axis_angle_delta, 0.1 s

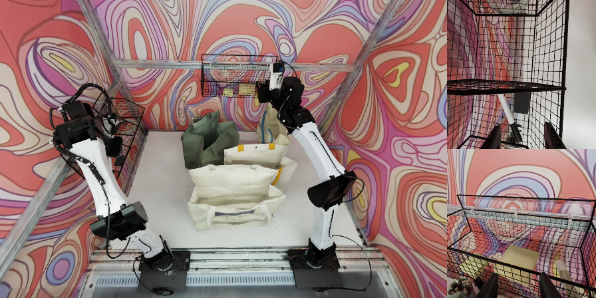R 565 -96 468, 95 32 -4, 32 -95 -7, 42. L 307 473 352, 44 22 -87, 3 -97 -23, 39. Camera -119 80 886, 63 -2 -78, -1 -100 1

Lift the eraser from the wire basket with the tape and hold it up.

right position: -4.9 1.1 2.7; rotation: 0.75 -0.55 -0.36 4.5; gripper: 4.2
left position: 0.4 0.2 -2.2; rotation: 0.09 0.82 -0.56 5.3
